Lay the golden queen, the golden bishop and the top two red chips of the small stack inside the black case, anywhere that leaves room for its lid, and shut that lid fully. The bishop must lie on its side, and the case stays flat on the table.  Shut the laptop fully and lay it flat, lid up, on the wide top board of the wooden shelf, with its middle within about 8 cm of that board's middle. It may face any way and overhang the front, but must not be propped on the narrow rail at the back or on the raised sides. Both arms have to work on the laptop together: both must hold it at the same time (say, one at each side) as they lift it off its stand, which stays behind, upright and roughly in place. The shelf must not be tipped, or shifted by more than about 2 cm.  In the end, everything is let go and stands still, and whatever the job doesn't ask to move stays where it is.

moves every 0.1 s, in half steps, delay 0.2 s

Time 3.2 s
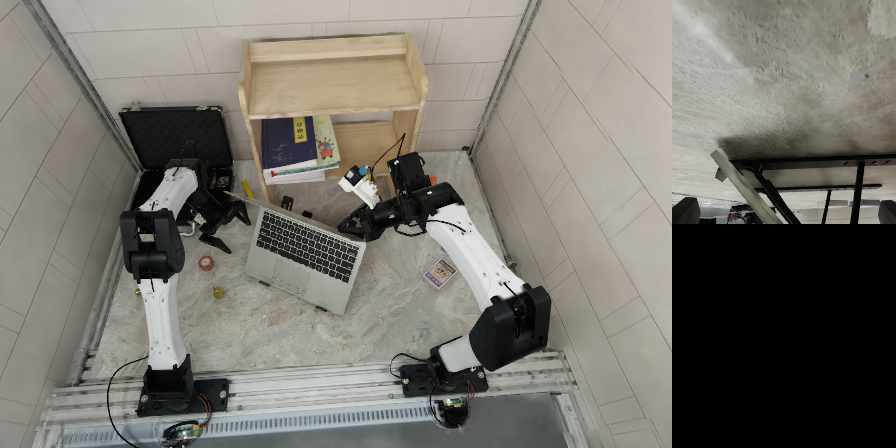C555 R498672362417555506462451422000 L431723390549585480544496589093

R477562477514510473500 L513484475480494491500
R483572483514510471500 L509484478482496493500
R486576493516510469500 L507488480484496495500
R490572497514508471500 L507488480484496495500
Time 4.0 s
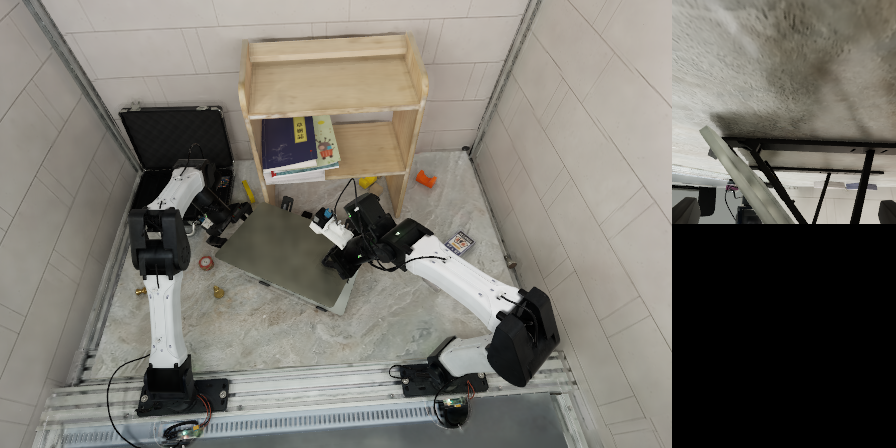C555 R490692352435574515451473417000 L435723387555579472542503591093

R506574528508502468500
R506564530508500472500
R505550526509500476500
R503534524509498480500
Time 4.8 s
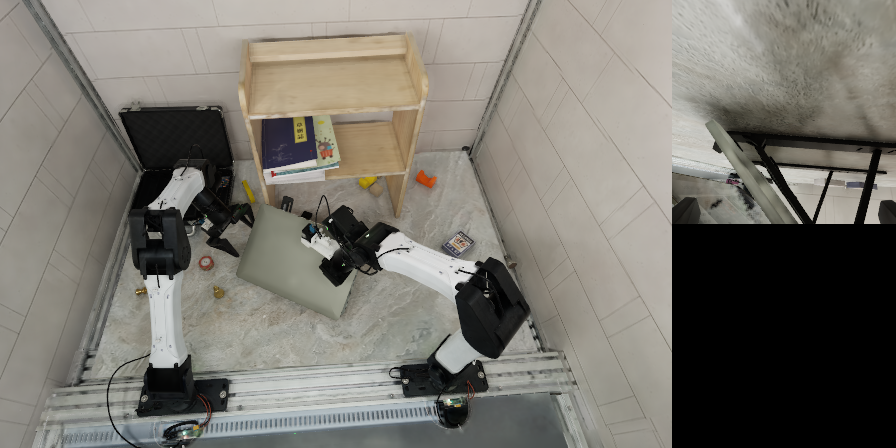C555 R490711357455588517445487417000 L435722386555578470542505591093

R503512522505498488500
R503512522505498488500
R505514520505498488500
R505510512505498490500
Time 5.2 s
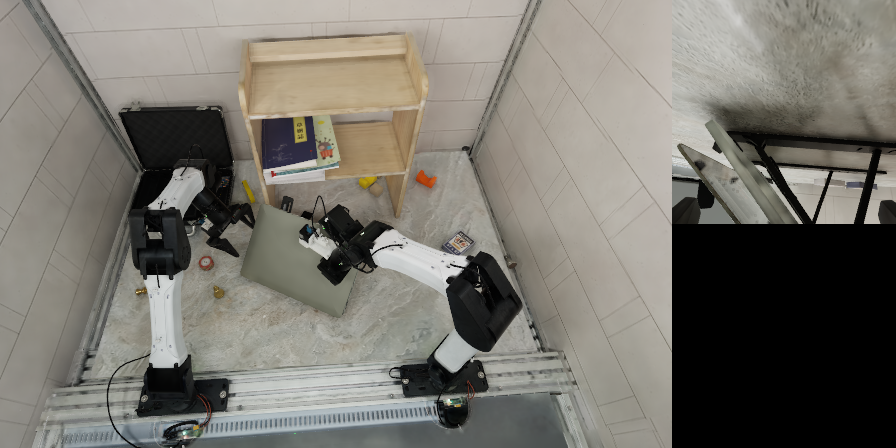C555 R490713359458589517446490416000 L435722386555578470542505591093

R505506510502500492500
R506506508502500492500
R506506508502500492500
R506504508502500492500
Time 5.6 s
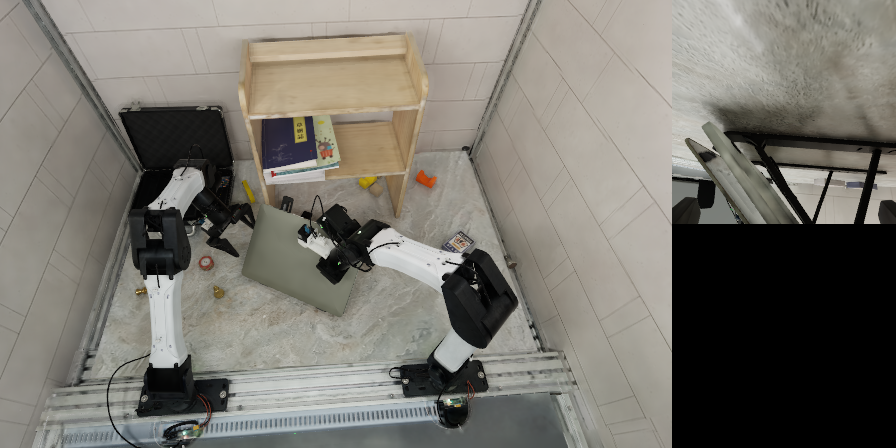C555 R490714360459590517447491416000 L435722386555578470542505591093

R508504508502500492500
R508504508504502494500
R508506508504502494500
R506504508504502496500
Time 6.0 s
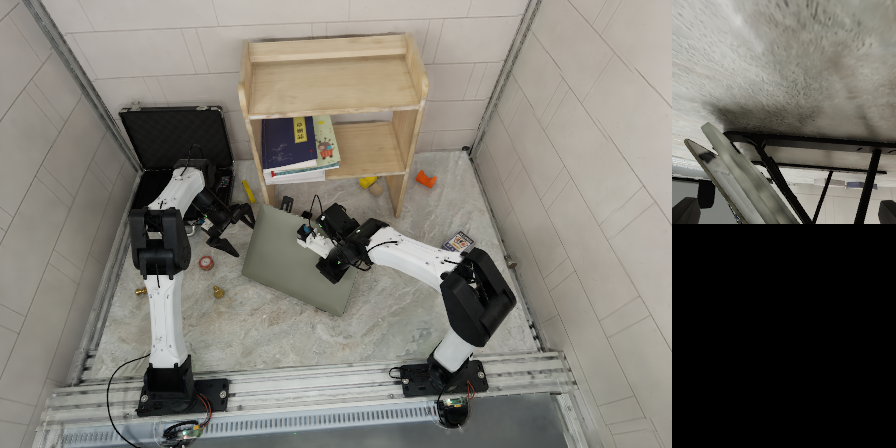C555 R490714360460590516447491415000 L435722386555578470542505591093

R506504508
R506504508
R502476502502502496540
R496446496502502496540
R496422498504504494540
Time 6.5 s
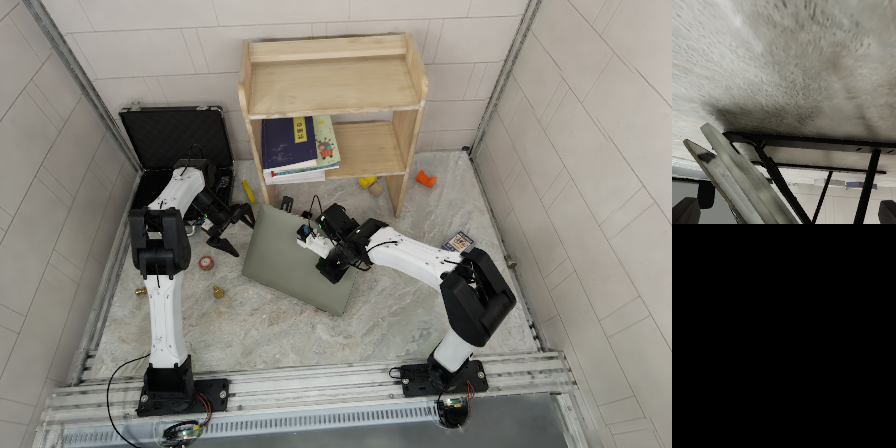C555 R489714360460590516448492415000 L435722386555578470542505591093

R508440502502506496540
R496440496496500498540
R490436495492496498527
R484430501492494500511
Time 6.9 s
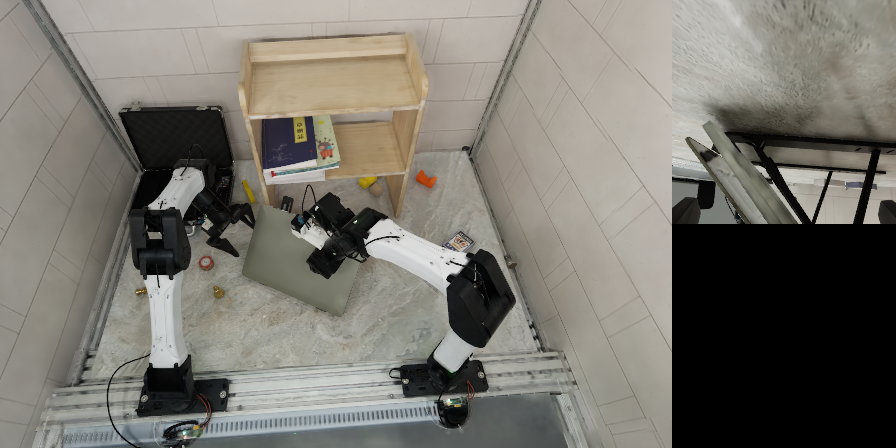C555 R488704362463590521447498415074 L435722386555578470542505591093

R479434513490490499500
R483446519486486495500
R485460519486486495500
R486480527482484495500
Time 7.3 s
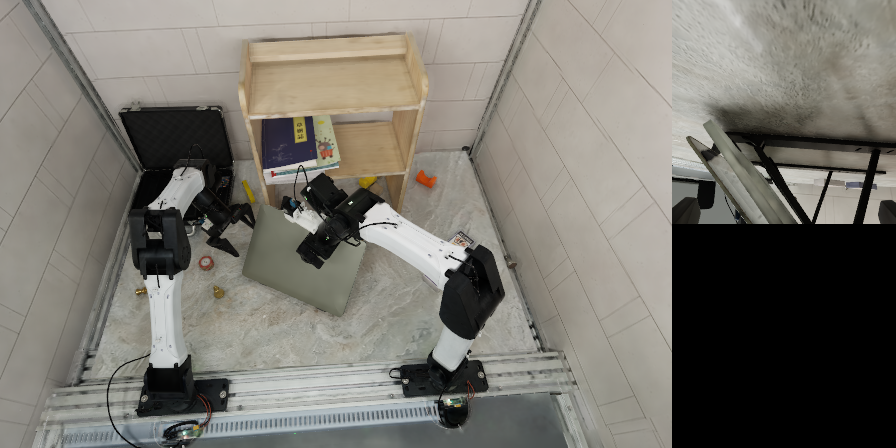C555 R484693368464590524448502415092 L435722386555578470542505591093

R488496531480482497500
R484502529480482499500
R483522521480482501500 L508500494498500498500
R477534511478482501500 L517502489494500496500
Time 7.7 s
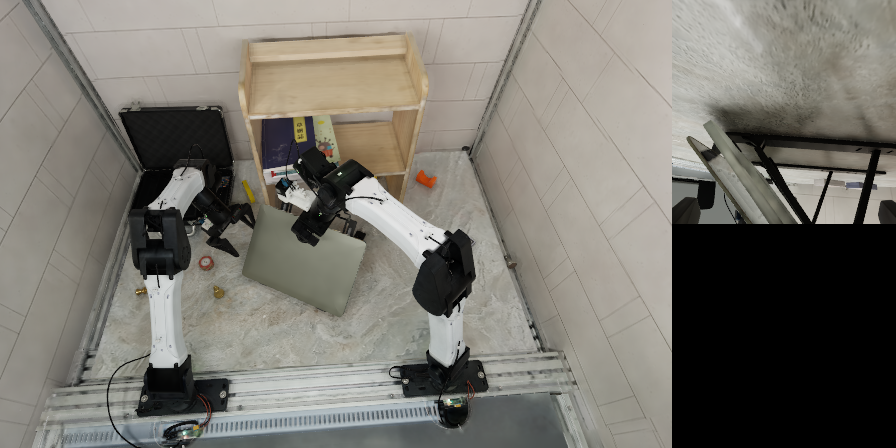C555 R482689377468592522451504413092 L435723386555578470542505591093

R476542497480484505500 L525502485490500495500
R477550487482486507500 L529504480486498493500
R483530475485490509500 L527504481486498493500
R479526475489492511500 L525504479484496491500
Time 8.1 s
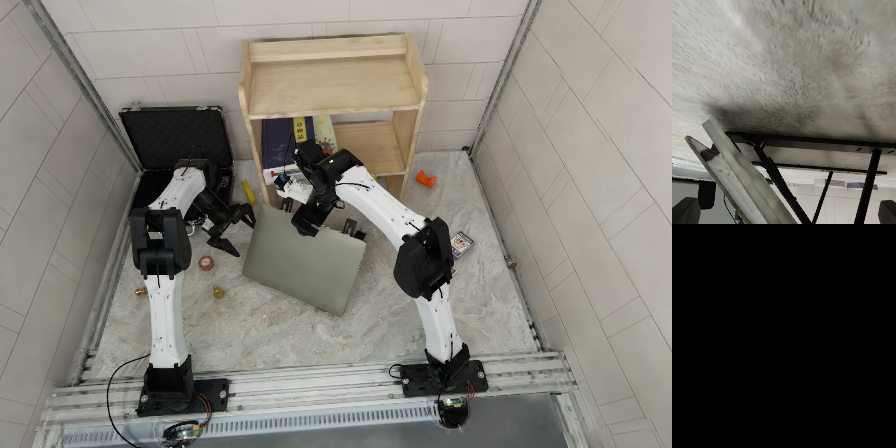C555 R481696386472595516455502411092 L436723386555578470542505591093

R479526479491494514500 L523504477484496491500
R479526479491494514500 L523504475482496491500
R481510481491494516500 L521502477484498493500
R477498483493494518500 L519502479484498493500
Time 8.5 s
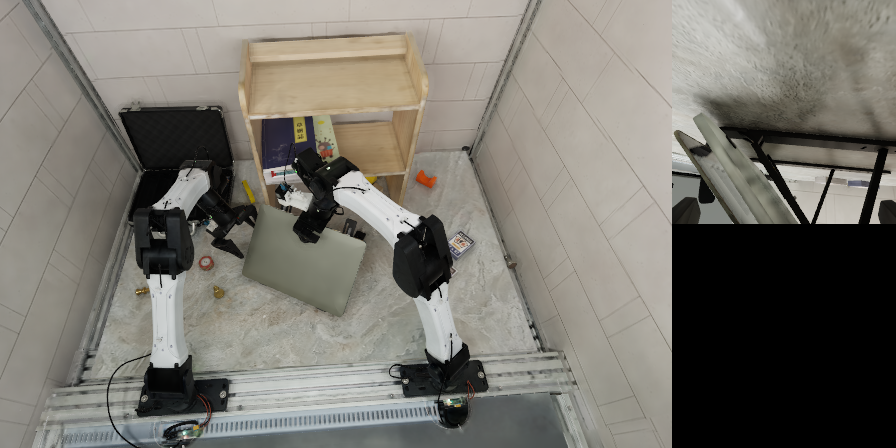C555 R482704385474596513456500410092 L439723385556576468542507590093

R479498481493496516500 L517500479484496493500
R479502477491496516500 L517498479486496493500
R481502477491496514500 L517498479486496493500
R485504479493496512500 L517498477486496493500
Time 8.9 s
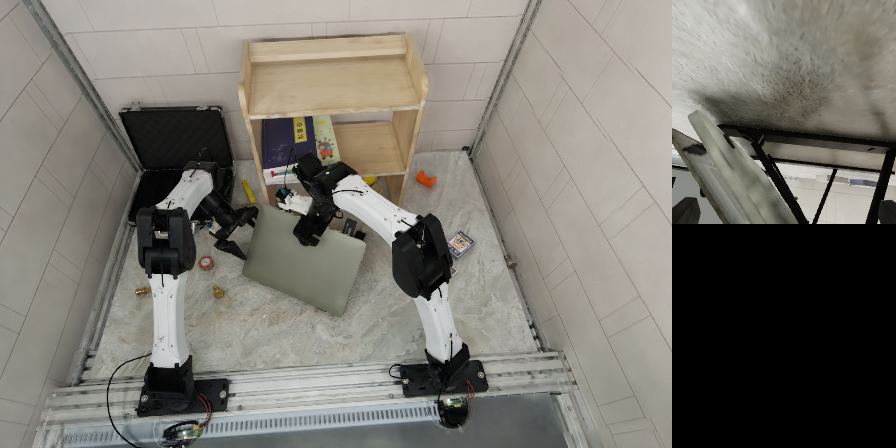C555 R481707385473595512457500410092 L441724384557575466542509590093

R489506481495498512500 L517496479486496493500
R491504481495498510500 L515496481486498493500
R493502486496498508500 L513496485488498495500
R493498486496498506500 L511496485490498495500
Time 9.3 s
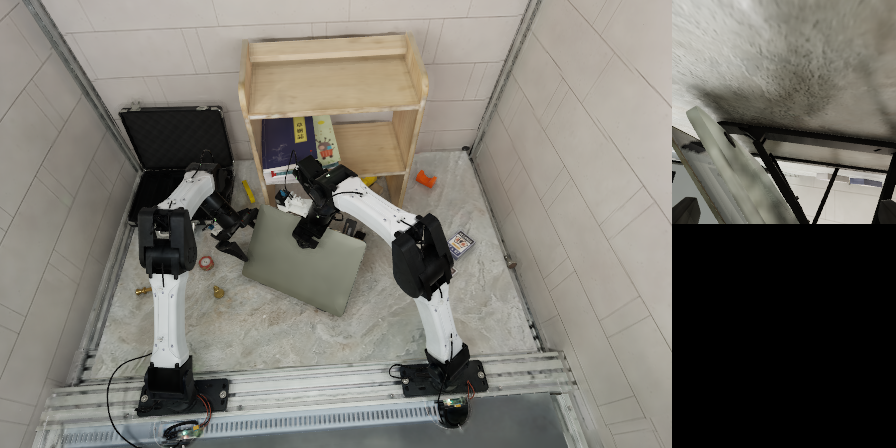C555 R480708384470595511458497409092 L442724383558573465542511590093

R495498486496498506500 L511494487490498495500
R495498486496498506500 L509494486490498495500
R493498486496498506500 L509494486492498496500
R495498488496500506500 L509494488492498496500
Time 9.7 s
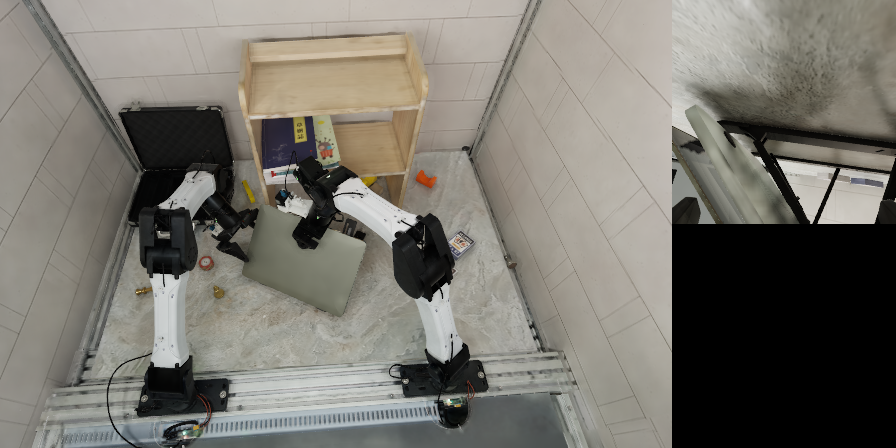C555 R480708384469595511458497409092 L442724383558573464542511590093

R497496490 L507498490494498498500
R496494492 L502498492
R498490494 L500500494
R498492494
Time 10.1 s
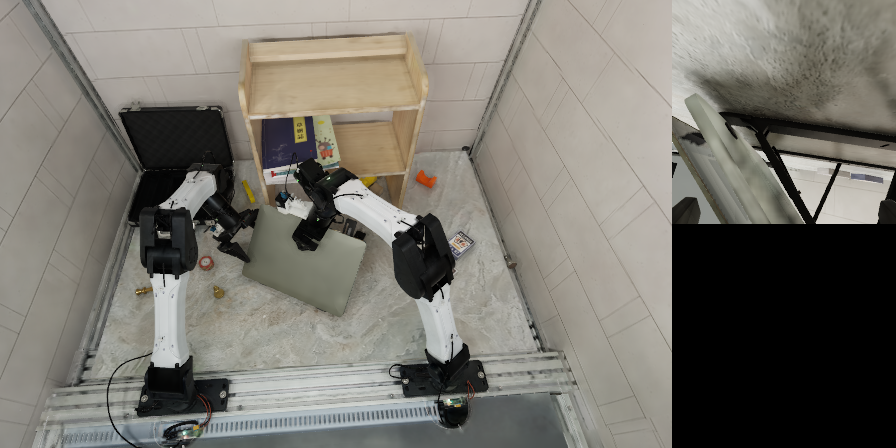C555 R479710384468594510459495409092 L444724382560571462541513590093

R500492496
R500492496
R498490496
R498492496
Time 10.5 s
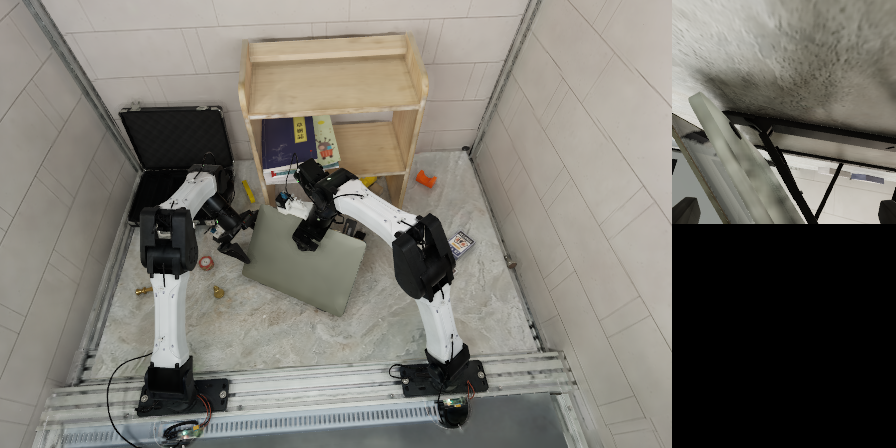C555 R480710383468594509458495409092 L444724381560570462541514590093

R498494498
R498496498
hold
hold
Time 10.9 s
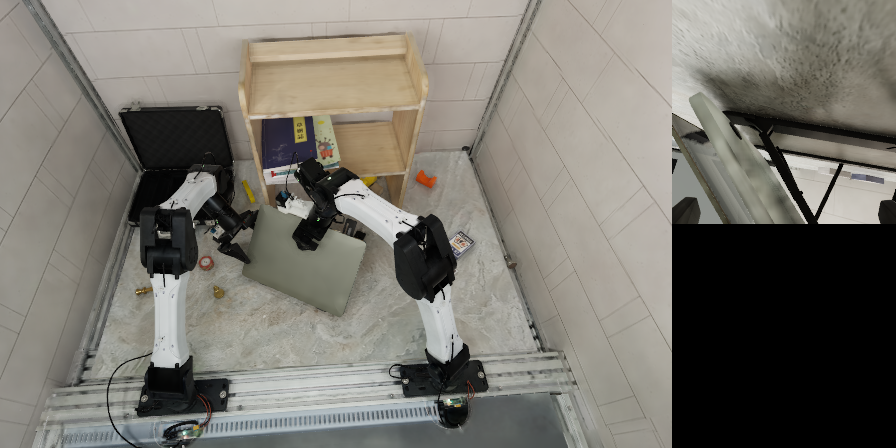C555 R480709383467594510458495409092 L444724381560570461541514590093

hold
R496498500
R496498500
R496498500500498502495 L500500502500500500495
R498498502500498502495 L500500502500500500495
R498498502500498502495 L500500502500500500495
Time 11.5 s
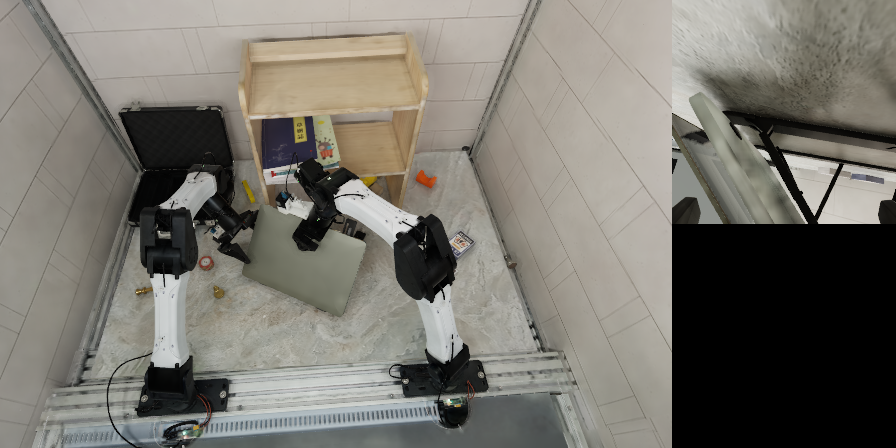C555 R480709383468594509458495409092 L444724381560570461541514590093

R498498502500498500495 L500500502500500500495
R498498502500500500495 L500500502500500500495
R500500502500500500495 L500500502500500500495
R500504500500500500495 L500500500500500500495
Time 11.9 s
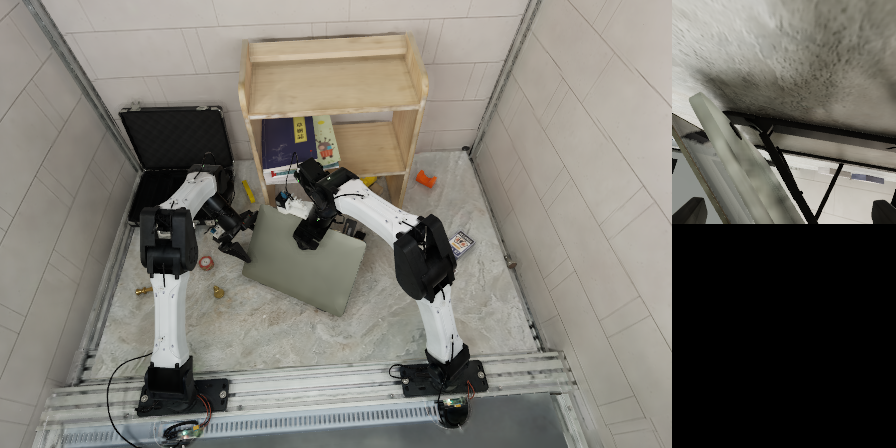C555 R479708383467594509458494409084 L444724381560570461541514590085

R502506500500500500495 L500500500500500500495
R502506500500500500495 L500500502500500500495
R502506500500500500495 L500500502502500500495
R502506500500500500495 L500500502500500500495
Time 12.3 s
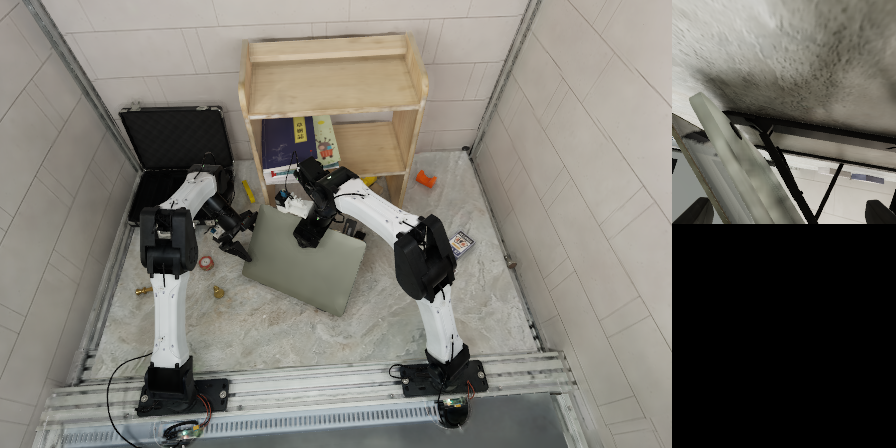C555 R479708383467594510458494409077 L444724381560570461541515590078

R502506500500500500495 L500500500500500500495
R502504502500500498495 L500500500500500500495
R504504502500500498495 L500502500500500500495
R504502504502500496495 L500502500502500500495
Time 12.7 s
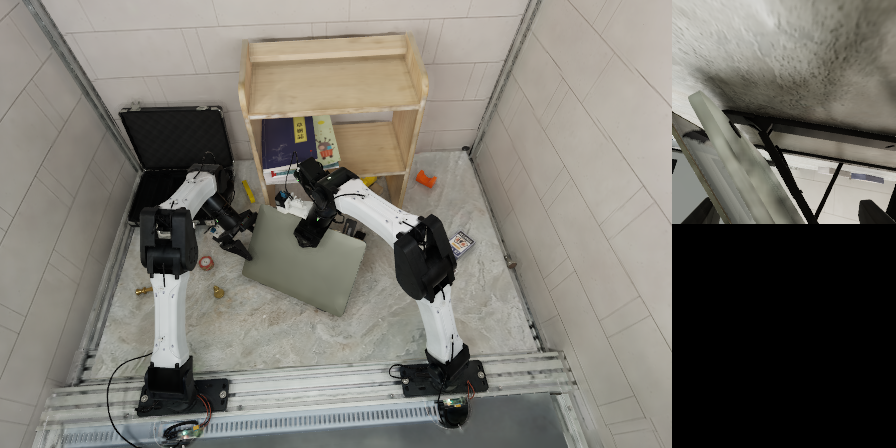C555 R479708382466594508459493409070 L444723381560570462541514590071

R504502506502500496495 L500502502502500500495
R504502506502500496495 L500502502502502498495
R504502506502502498495 L500502502504502498495
R504502506502502496495 L502502504506504498495
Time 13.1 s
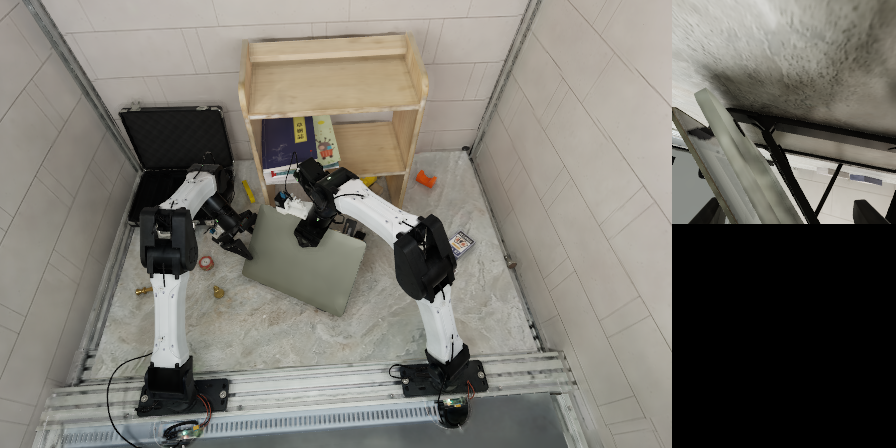C555 R478708382465594507459492409063 L443723381560570461540517590066

R504502506502502496495 L502502504506504496495
R504502506502502498495 L502502502506504496495
R504502508502502498495 L502502504506504498495
R504502508502502498495 L502502504506504498495
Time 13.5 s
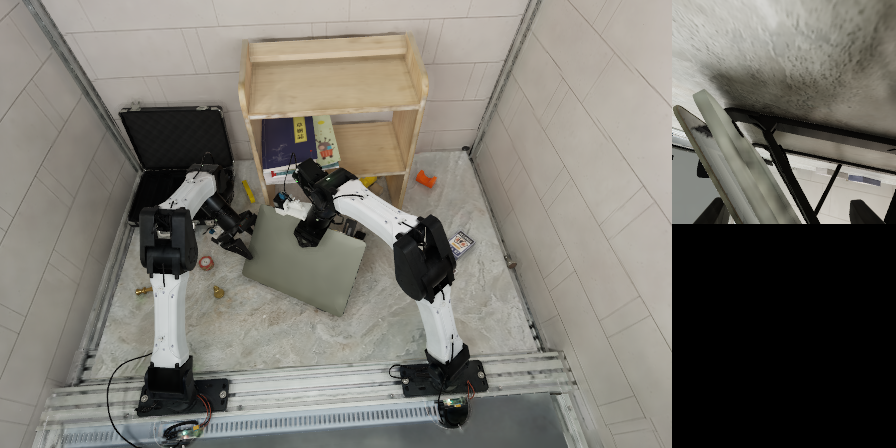C555 R478708381466594507460492409056 L443723381560570461539517590062

R505502510502502498495 L502502504506504498508
R505502512504502498495 L502502504506504498500
R505502512504502498495 L502502504506504498500
R507502514504502498495 L502502504506504498500
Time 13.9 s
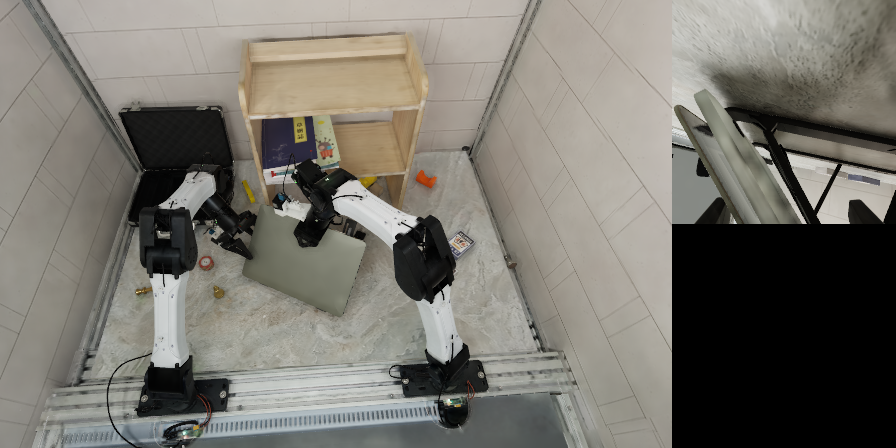C555 R478708380466594506460492409050 L443723380560570461539517591061

R507502514504504498495 L502502504506504498500
R507502514504504498495 L502502504506504498500
R507504514504502498495 L502502504506504498500
R505498510504502498508 L502500502
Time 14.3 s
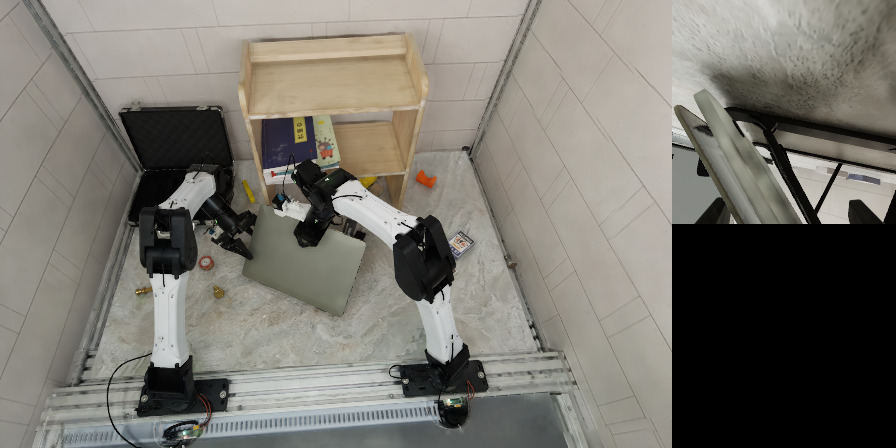C555 R477708380466594506460491409047 L443723380560570461539517590061

R504494508 L500498500
R500486498 L498494494
R497476488502502498500 L495490490
R491466477500502500500 L493486484
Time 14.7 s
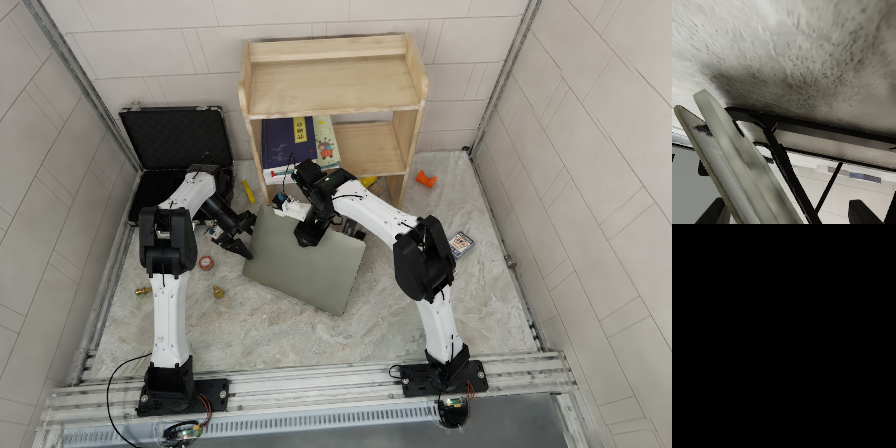C555 R477708380465594506460491409047 L443723380561569461540516590061

R488458467 L491482479
R482452455496502504500 L489480475
R477448445494502508500 L486476469498500506500
R474444434491502510500 L484474463496500508500
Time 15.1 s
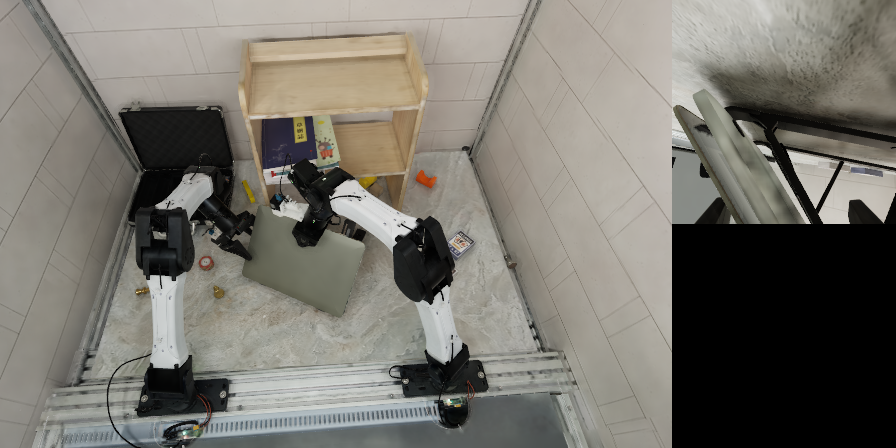C555 R477706379468594507460493409046 L443722380562569463541512591061

R468442424489500511500 L482474459492498508500
R472450432487498511500 L484476461485496509500
R474456432487498511500 L484476459481494509500
R472460430485496511500 L484476457477492511500
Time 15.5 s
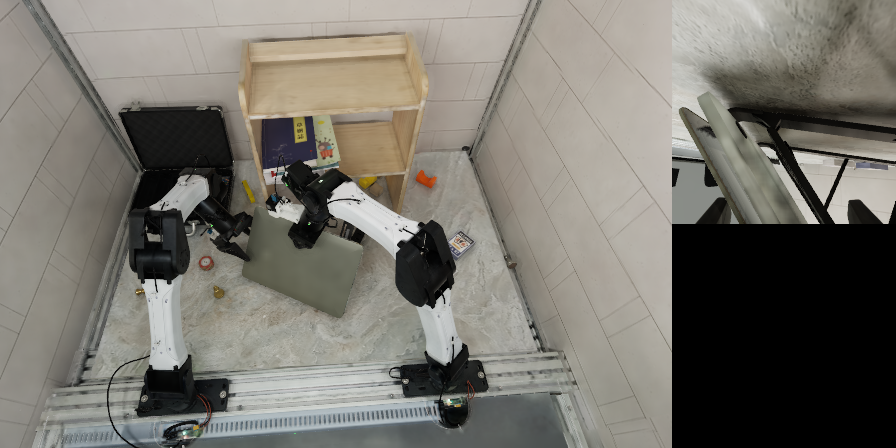C555 R476702375469595509457495410045 L442721378562571467544504590060

R470460424483496511500 L485476453475490511500
R470462426483494513500 L484476455473490511500
R472464426483494513500 L484474457473488511500
R472466426483494513500 L486474459473486511500
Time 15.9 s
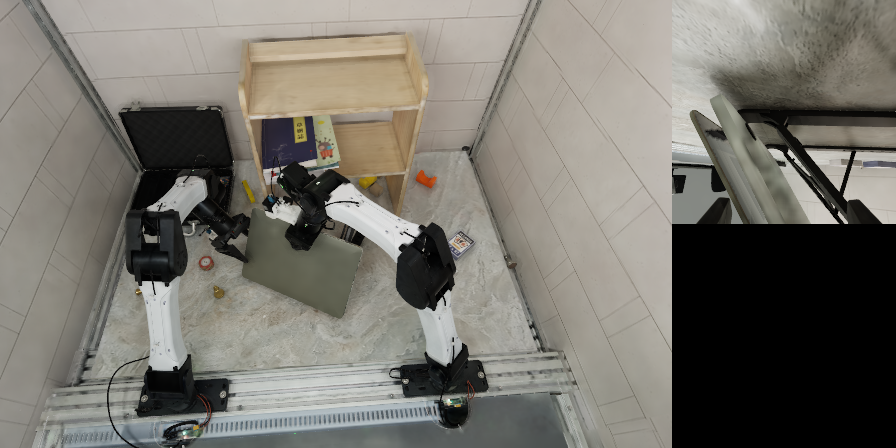C555 R474700373470595510456496410045 L441721377562572467546501589060

R472468426481494513500 L484472461473484511500
R472470424481494513500 L484470463473484511500
R472472424481492513508 L484470463473484511500
R474474428481492513500 L486472465473484511500
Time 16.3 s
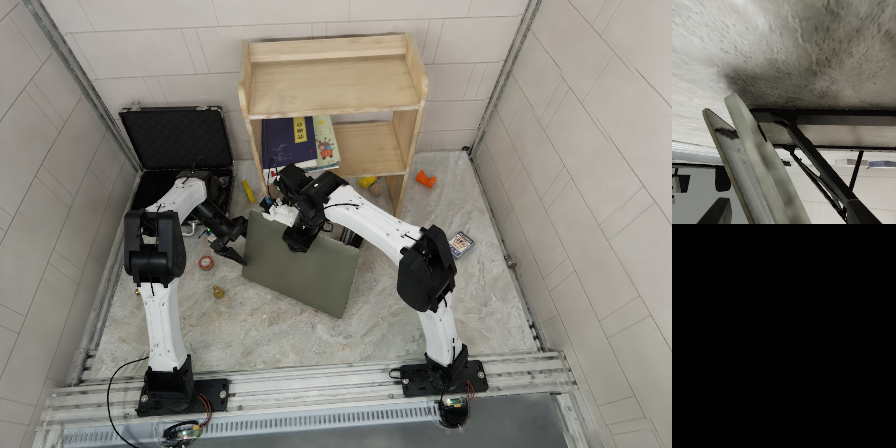C555 R473698371469595510456496411045 L441721375561571466547501588060

R476476433481492513500 L486472467473484511500
R477480437481492511500 L488472471475484511500
R479480439481492511500 L488472471475484511500
R479482439481492511500 L488472471473482511500
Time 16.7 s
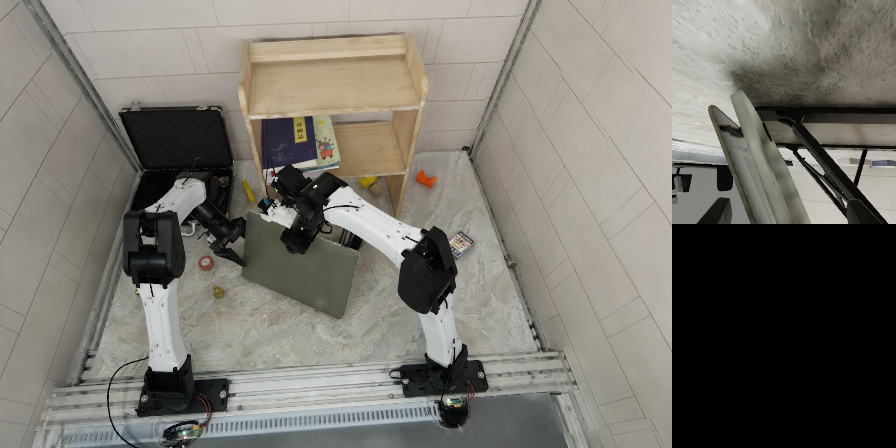C555 R472697369469594510455495411044 L441721374561571466548501588060

R477480439481492511500 L487472473473482511500
R481484443481492511500 L489476473475484511500
R484490455483494509500 L489484479477484509500
R492496471486496507500 L491492483479486509500
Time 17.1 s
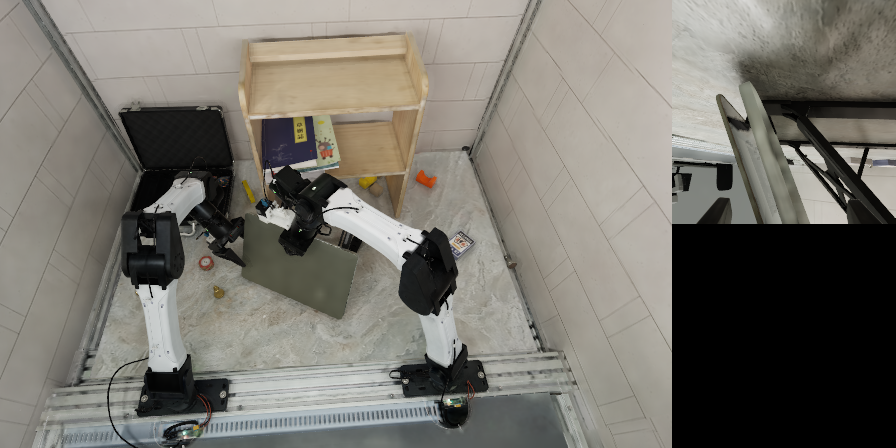C555 R471696366468594509456494410044 L440719373561571465547503588060

R497502484490498503500 L495496490486490505500
R500504492494498502500 L498500494490494503500
R502504498
R502504502
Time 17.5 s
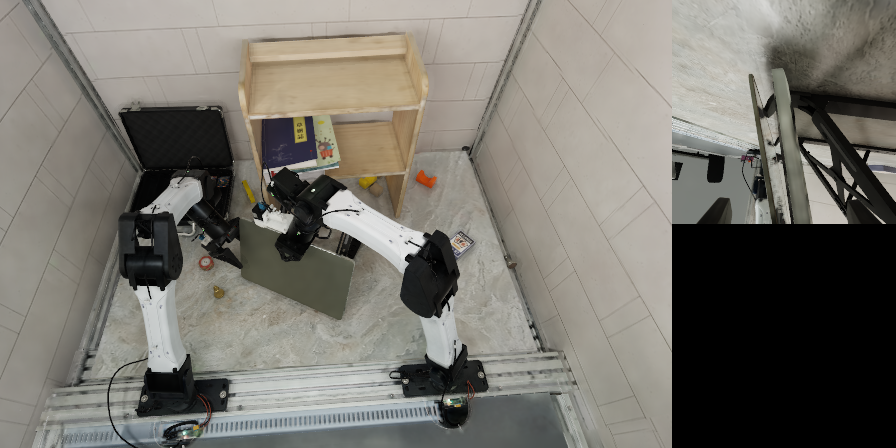C555 R469694361464593503458486410044 L439717370560571462542512590060

R504504504
R504502506 L500502502
R502502506 L500502504
R502498508 L500502502
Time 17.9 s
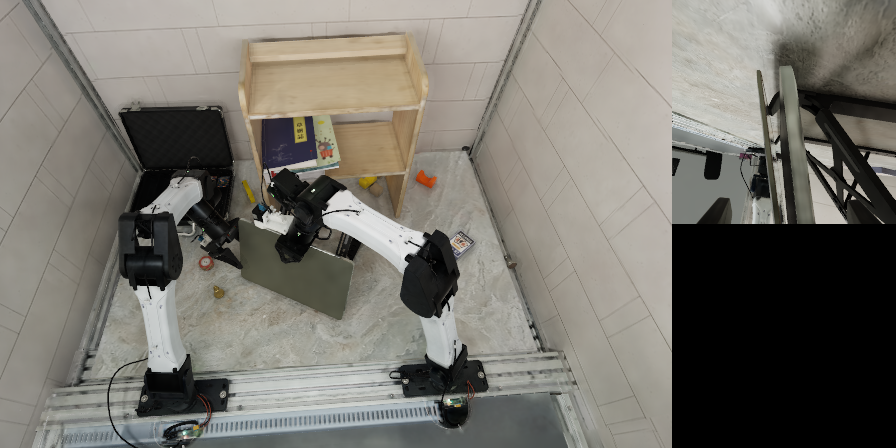C555 R469695360464593501459485410044 L439717370560570462541514590060

R502498508 L500502502
R502498508 L500502504
R502498508 L500502502
R502498508
R500498506
R500498504
R498498504
hold
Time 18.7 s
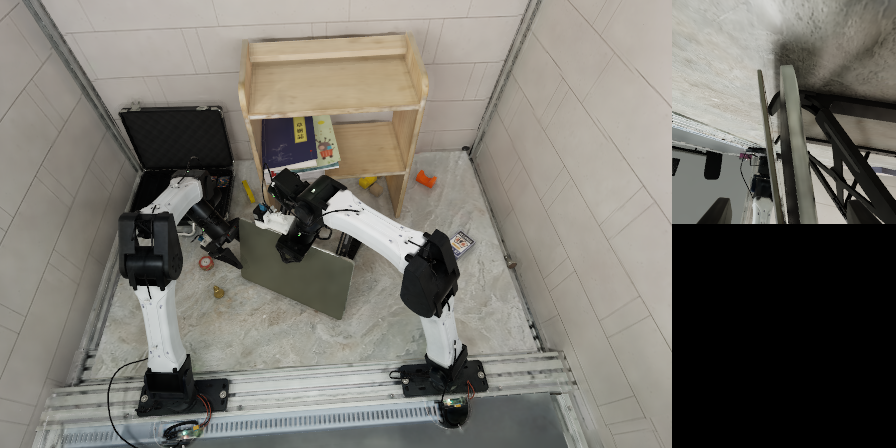C555 R470695361464593501459485410044 L439717370560570462541514590060

hold
R498498502500500502508
R498498502500500502490 L500504502500500500490
hold
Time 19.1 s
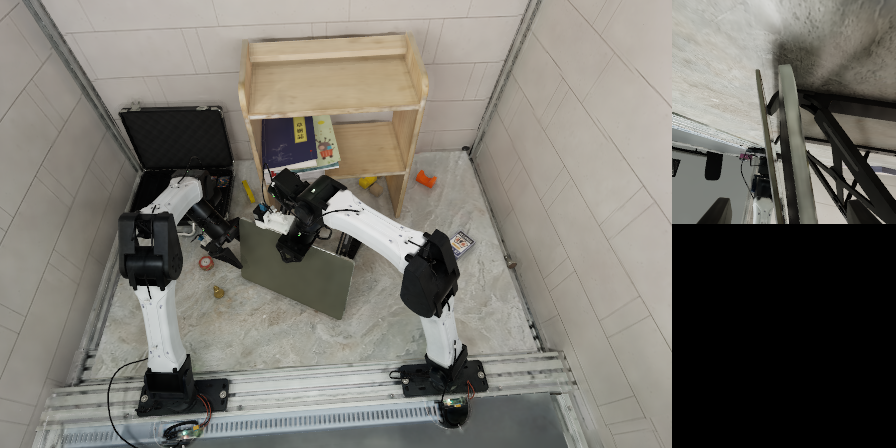C555 R470695361464593501459486410044 L439717370560570462542513590060

R496498500500500502461 L500502502500500500460
R496498498500500502465 L500504500500500500460
R496500496500498502482 L500502500500500500467
R502502508504500498483 L504504508504500498480
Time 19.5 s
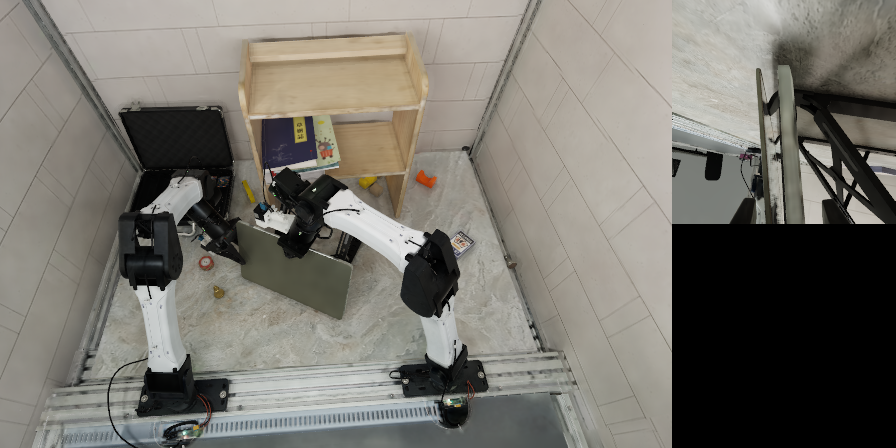C555 R470695361464593501458485410018 L439717370560570462542513590034

R501504510504500498483 L504504508506500498480
R501504510 L504504508506500498480
R501504510 L504504508
R502504508 L504504508
R502502508 L504504508
R500502506 L504504508
R500502506 L504504508
R500502506 L504504506
R502498508 L504498506
R500492506 L504494506
R500482504506500496490 L504482504506500498490
R498470500508500496490 L502472504508500496490
R496456494512500495490 L500458500512500495490
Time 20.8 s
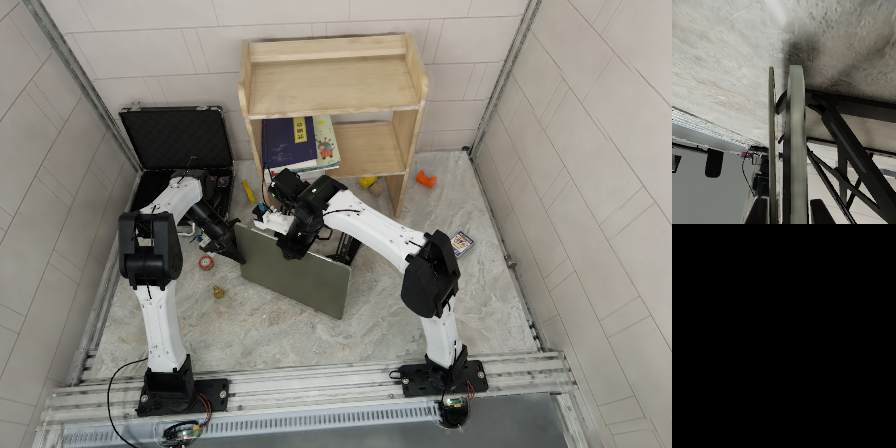C555 R469694360463593499459483410017 L439716369560570460541516590021

R493444484516502495490 L496444494516500495490
R489432475516502497490 L493432484518500495490
R488428465514502499490 L488426469514502497490
R486432459510504499490 L486430463510502499490
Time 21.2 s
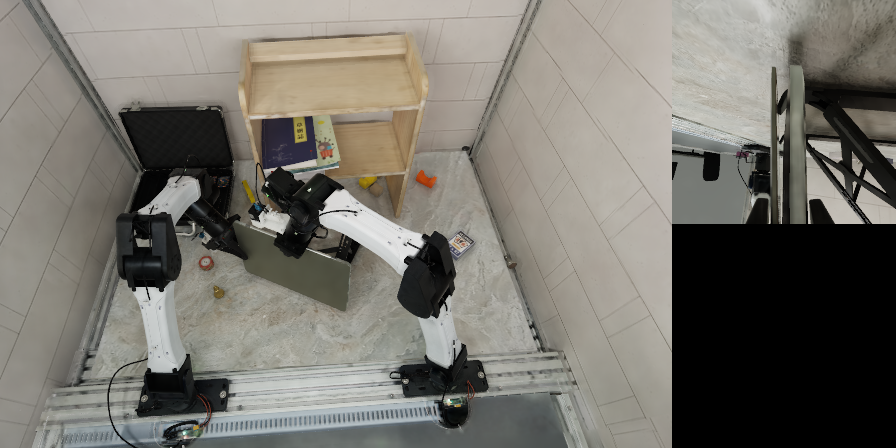C555 R469691361468595508459494409017 L440714372563570467541506591020

R486438459510504499490 L486436461510502499490
R490456465 L486454463
R493470474498504504490 L488468463
R495480478492504508490 L490478467492502506490
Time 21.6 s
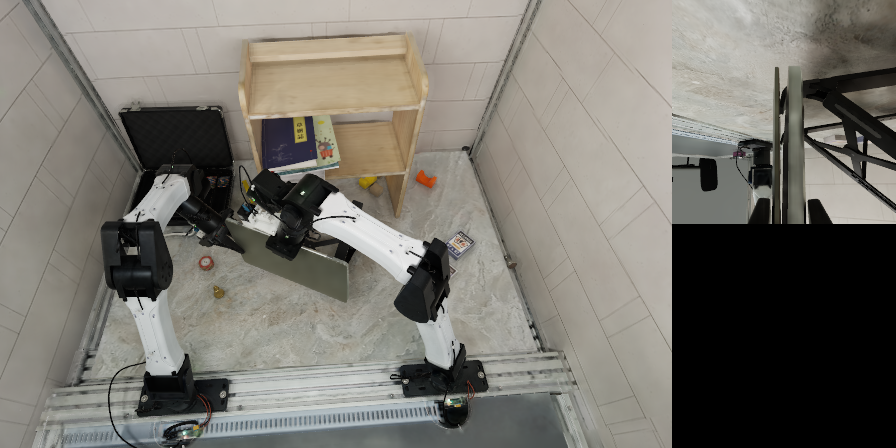C555 R467683358473594518460506409016 L439706372567571476541493591019

R495482478490504507490 L492482467490502505490
R495482478490504507490 L492480467492502506490
R495482478490504507490 L490480467492502506490
R495482480492502508490 L492482467490502505490
